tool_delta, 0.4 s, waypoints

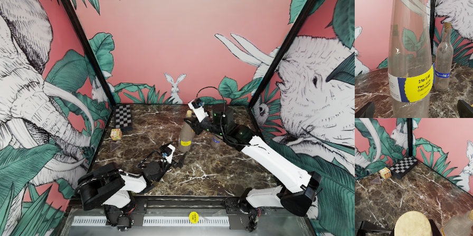R 57 513 429, -72 35 60, 64 0 77, 27. L 16 694 367, 62 -9 78, 79 0 -62, 94. Camera 881, 1 77 64, 100 -2 0

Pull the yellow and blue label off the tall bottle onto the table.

R495500506501498500473 L497500500500499500500
